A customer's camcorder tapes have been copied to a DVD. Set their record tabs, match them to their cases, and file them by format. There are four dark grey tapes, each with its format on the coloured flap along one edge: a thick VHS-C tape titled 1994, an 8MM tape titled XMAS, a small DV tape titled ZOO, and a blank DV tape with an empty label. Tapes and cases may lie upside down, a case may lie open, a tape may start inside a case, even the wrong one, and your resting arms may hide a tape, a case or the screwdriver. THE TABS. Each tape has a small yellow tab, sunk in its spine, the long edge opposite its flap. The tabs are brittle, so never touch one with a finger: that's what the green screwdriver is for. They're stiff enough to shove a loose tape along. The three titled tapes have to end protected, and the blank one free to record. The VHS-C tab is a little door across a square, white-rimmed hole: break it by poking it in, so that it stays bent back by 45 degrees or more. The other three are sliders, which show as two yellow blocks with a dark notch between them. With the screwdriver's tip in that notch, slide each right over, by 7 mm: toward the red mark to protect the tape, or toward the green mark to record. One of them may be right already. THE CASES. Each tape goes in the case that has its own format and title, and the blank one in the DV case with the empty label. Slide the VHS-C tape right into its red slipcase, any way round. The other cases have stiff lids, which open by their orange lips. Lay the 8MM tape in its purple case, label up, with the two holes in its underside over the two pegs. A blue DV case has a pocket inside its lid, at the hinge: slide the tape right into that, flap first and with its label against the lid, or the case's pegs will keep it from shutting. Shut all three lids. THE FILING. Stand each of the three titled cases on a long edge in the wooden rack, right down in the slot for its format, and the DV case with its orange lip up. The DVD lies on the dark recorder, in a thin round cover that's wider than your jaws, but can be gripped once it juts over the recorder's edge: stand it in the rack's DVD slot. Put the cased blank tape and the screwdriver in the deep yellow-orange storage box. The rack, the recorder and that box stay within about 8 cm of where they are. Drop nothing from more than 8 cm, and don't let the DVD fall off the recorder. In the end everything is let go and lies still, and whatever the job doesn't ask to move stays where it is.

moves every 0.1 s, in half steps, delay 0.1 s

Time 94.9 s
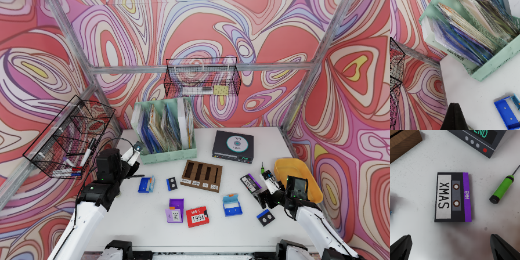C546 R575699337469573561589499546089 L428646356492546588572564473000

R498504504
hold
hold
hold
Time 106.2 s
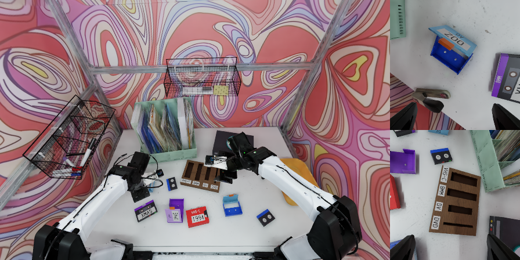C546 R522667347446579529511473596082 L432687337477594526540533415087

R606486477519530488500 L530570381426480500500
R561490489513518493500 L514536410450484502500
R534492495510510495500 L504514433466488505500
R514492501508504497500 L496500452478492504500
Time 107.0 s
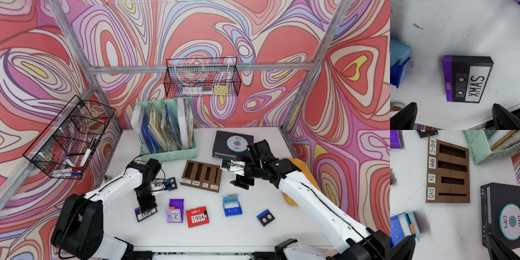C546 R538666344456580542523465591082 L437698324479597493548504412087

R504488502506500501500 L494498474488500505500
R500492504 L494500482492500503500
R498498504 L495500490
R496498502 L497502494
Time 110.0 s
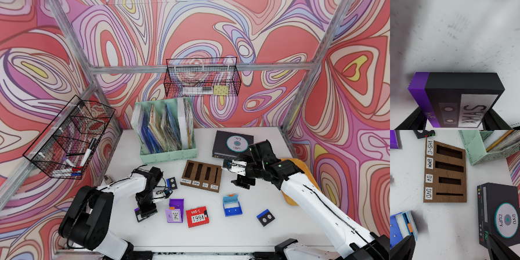C546 R538665344456578544523463590082 L435710320476596488547500412061

L502498498500500500460
L502498498500500500460
L502500498
L502500498
L502498500
L500500500
L502480500
L502462500
L513440515508500497490
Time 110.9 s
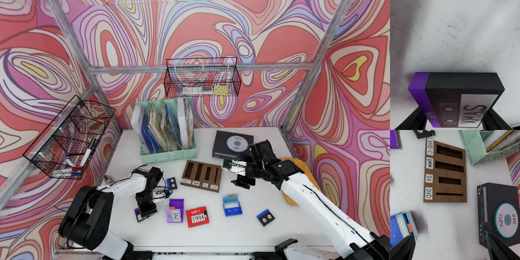C546 R538665344456578544523463590082 L435709319476596486547499412061

L525422536518496494490
L549404560531492487490
L564398571538486481490
L577384574544482474490
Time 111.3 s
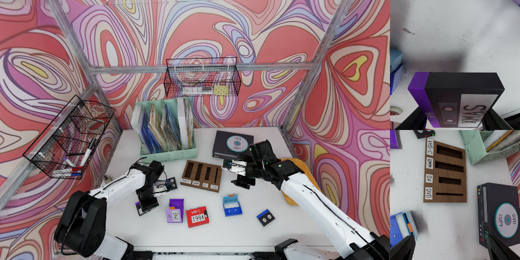C546 R538665344456578544523463590082 L441697327480598498548508413061

L583372573546480470490
L588360565547478464490
L587352559547478460490
L593364536536470453490
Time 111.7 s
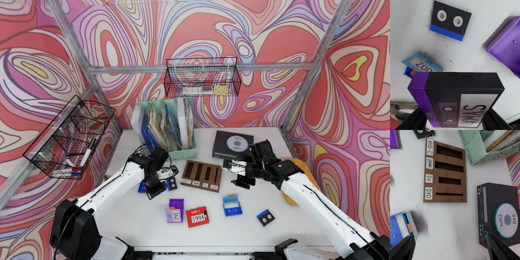C546 R538665344456578544523463590082 L452681336491598517555519419061

L598378524525462446490
L588468492492446455490
L574548469463434463490
L558610447438426475490
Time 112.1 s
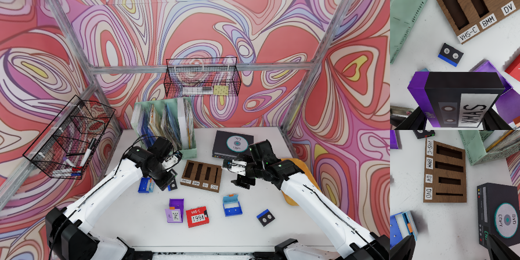C546 R538665344456578544523463590082 L465668338507597524572512432061

L548638434426420484490
L541628422427418494490
L539610418432416500490
L534582431446424503490
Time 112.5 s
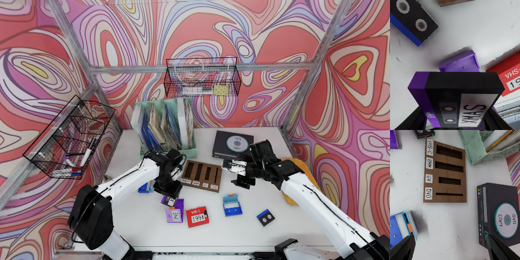C546 R538665344456578544523463590082 L469690326505599488592491463061

L527564439454434506490
L523532466474454502490
L521512484486472497490
L518500496494486497490
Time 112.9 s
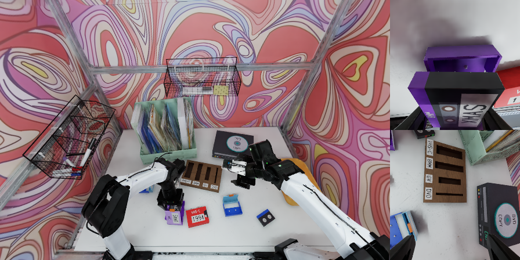C546 R538665344456578544523463590082 L471700317507594468599491495061

L514498499498492496490
L512498499498494496490
L512498499
L510500499
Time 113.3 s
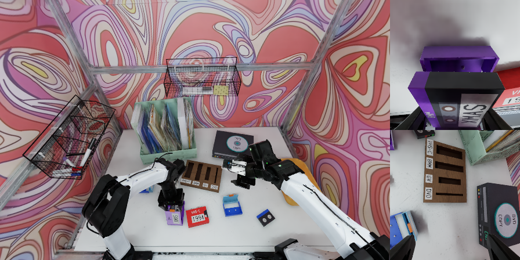C546 R538665344456578544523463590082 L472700317509594467600490498061

L506500499
hold
hold
hold
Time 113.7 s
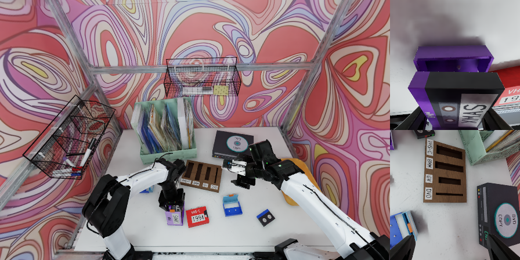C546 R538665344456578544523463590082 L473700317510594467599489499061

hold
L502502498500504500490
L505504492
L507506487502506500490
L507508485502508502490
L501506488
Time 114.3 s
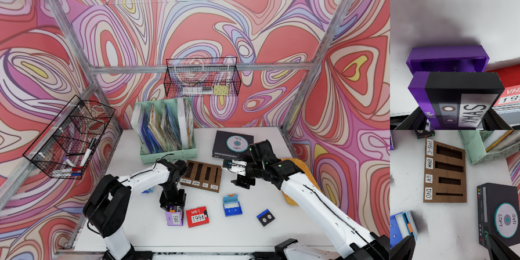C546 R538665344456578544523463590082 L474701316509594467599489497061

L497504492
L494504497
L492504497
L492502497
L492502497
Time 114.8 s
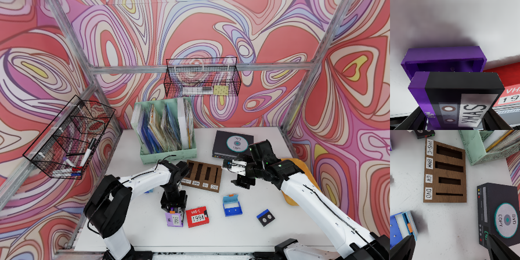C546 R538665344456578544523463590082 L475701315509594467599489495061

L494502499
L494500499
L496498500
hold
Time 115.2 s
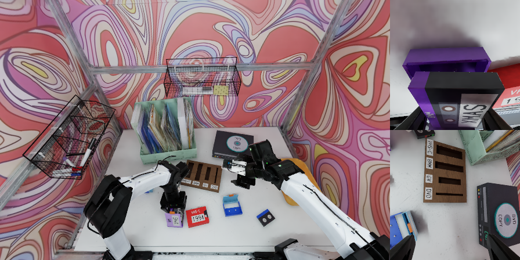C546 R538665344456578544523463590082 L474702314508594466599490495061

hold
hold
hold
hold
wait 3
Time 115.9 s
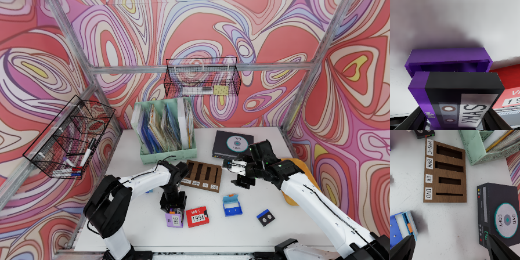C546 R538665344456578544523463590082 L474702314508594467599490495061

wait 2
L500504500
L500508500
L500514500
L500518500
L500516502
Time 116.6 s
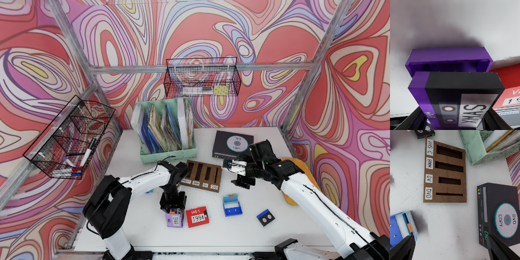C546 R538665344456578544523463590082 L474702314508594467599490495061

L502514502
L502512502
L502510502
L502510502
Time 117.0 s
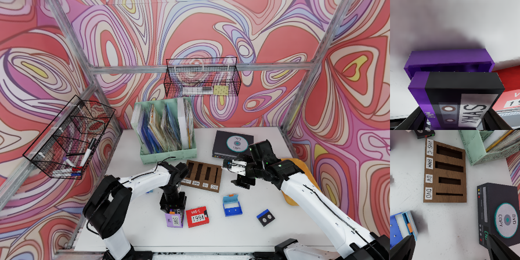C546 R538665344456578544523463590082 L474703314508594467599490495061

L502510502
L502510502
L500508500
L500508498
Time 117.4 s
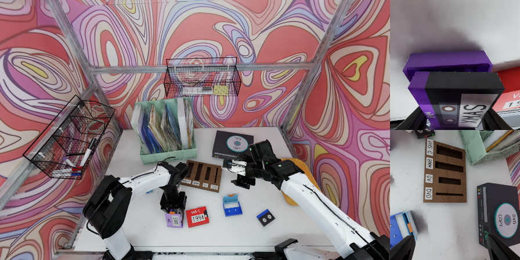C546 R538665344456578544523463590082 L474703315508594468599489495061

L498506498
L498504498
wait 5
L500494498
L500486498
L499480490498504500490
L499474484498506500490
L499474484
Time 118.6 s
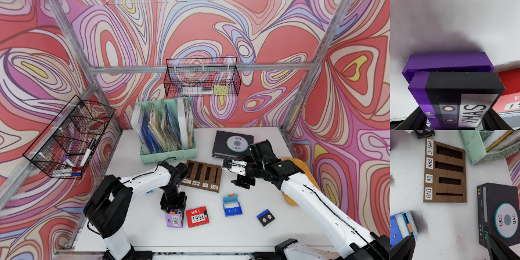C546 R538665344456578544523463590082 L474703314508594467599490495061

L501476490
L502476496
L502478498
L504478500
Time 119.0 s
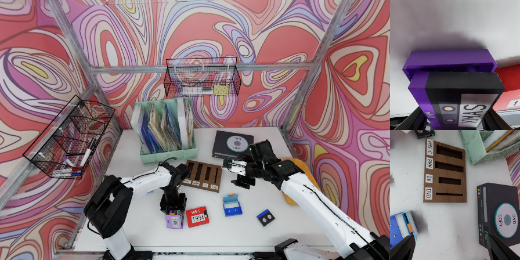C546 R538665344456578544523463590082 L474703313506594465599491494061

L504478500
L504478500
L504480504504502496490
L505484506504500496490
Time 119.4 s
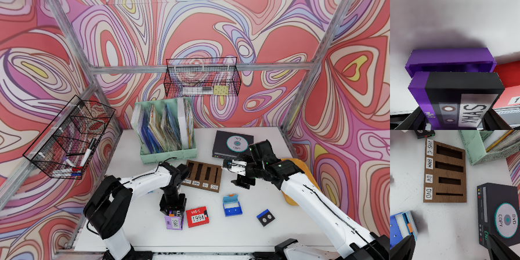C546 R538665344456578544523463590082 L474701312506594465599491493061

L504492504
hold
hold
hold
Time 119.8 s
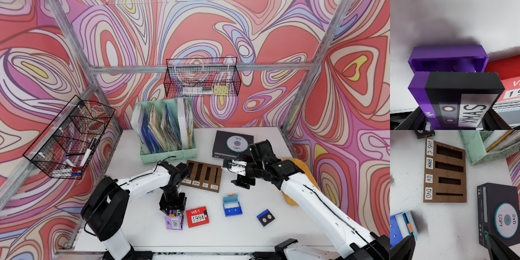C546 R538665344456578544523463590082 L474700312507594466599490493061

L502504498
L501508492500502498490
L501508490
L499512486
L496514482
L497514484
L499512488
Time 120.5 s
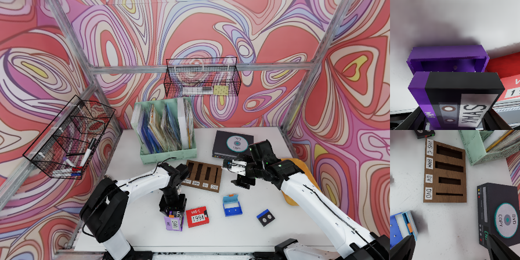C546 R538665344456578544523463590082 L474701311507594466599490492061

L499510494
L499510494
L497510494
L497510494
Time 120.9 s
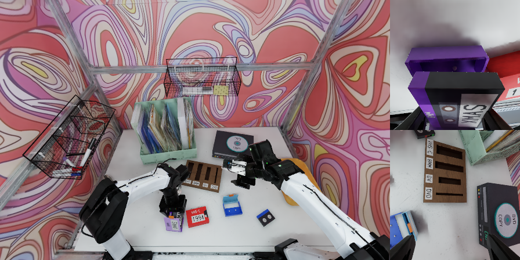C546 R538665344456578544523463590082 L474701310507594466599489491061

L500506496
hold
hold
hold
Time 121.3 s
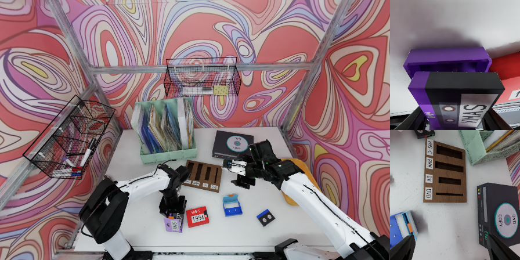C546 R538665344456578544523463590082 L474702310507594466599489491061

L498504500
L498508500
L498512500
L500516502
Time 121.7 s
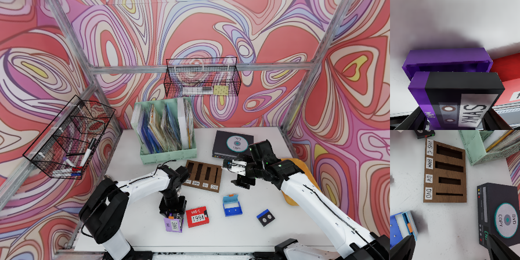C546 R538665344456578544523463590082 L474703309507594466599489491061

L500512502
L500510502
L500508502
L498508500
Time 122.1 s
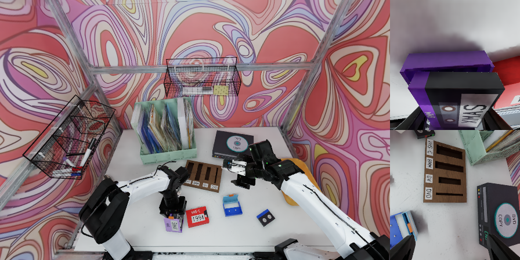C546 R538665344456578544523463590082 L474703310508594467599489491061

L498506500
L498506498
L498506498
L498506500
L498506498
L498504500
hold
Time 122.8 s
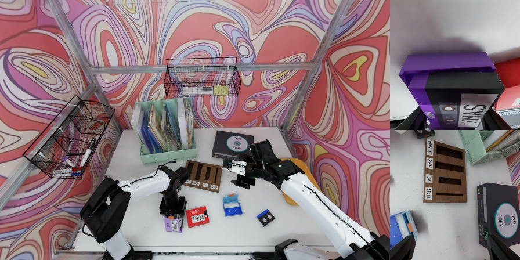C546 R538665344456578544523463590082 L474704310507594466599489492061

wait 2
L500502502500502502490
L500502504500504502490
L501502506
L499500510
L495502510
L491502509
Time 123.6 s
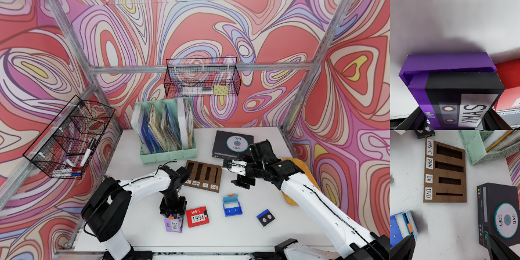C546 R538665344456578544523463590082 L474704310507594465599490492061

L487502509
L483502510
L485502507
L486502505
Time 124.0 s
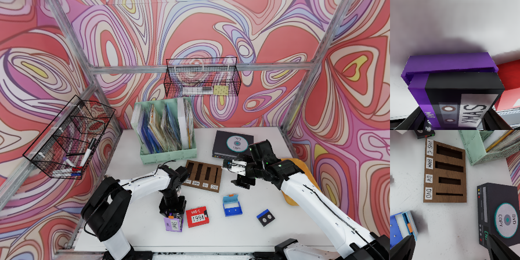C546 R538665344456578544523463590082 L473704310507593465599489491061

L488500503
L490500503
L490500503
L490500503
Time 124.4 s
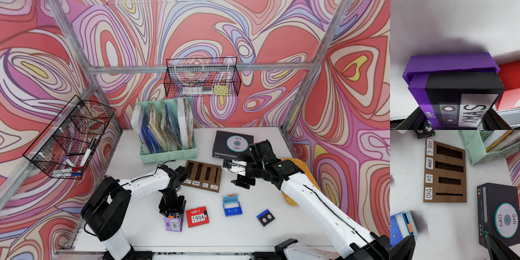C546 R538665344456578544523463590082 L473704310507593465599489491061

L490500503
L492500503
L492500501
hold
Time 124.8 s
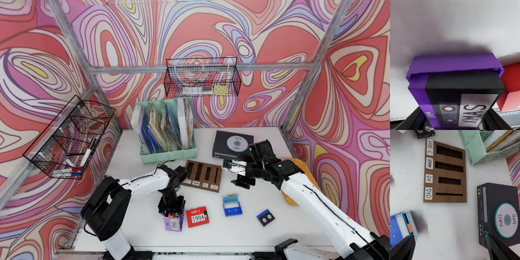C546 R538665344456578544523463590082 L472705311506594466599491490061

L502496500
L504496500
L504496500
L504496500
L504496500
L504496502
L504496500
L504496500
L504496502
L502496502
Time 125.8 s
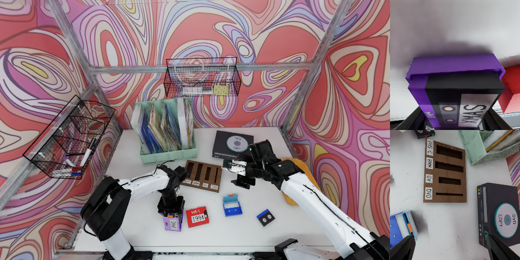C546 R538665344456578544523463590082 L471705311505594466599491490061

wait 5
L500500504
L499504506
L495508506
L493510509
L493510509
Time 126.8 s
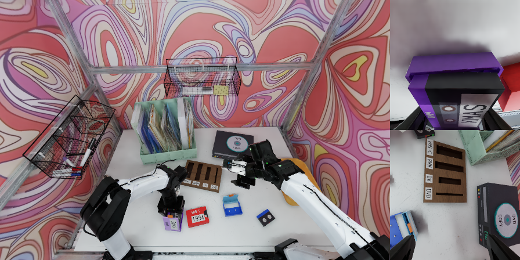C546 R538665344456578544523463590082 L471704311506594466599490489061

L495510506
L496510504
L496510504
L496510504
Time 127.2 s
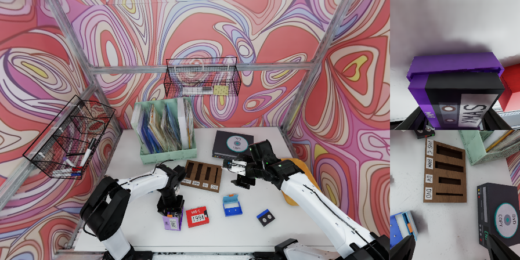C546 R538665344456578544523463590082 L471704312506594466599490489061

L498508502
L498508500
L498508498
L498506496
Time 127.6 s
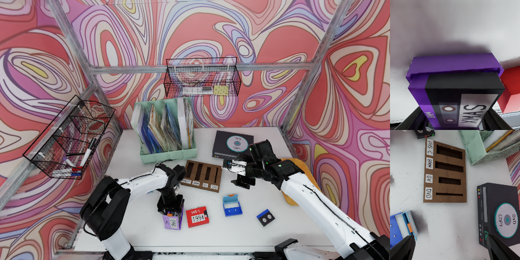C546 R538665344456578544523463590082 L471705312507594467599489490061

L496504496
L496502496
L498502496
hold
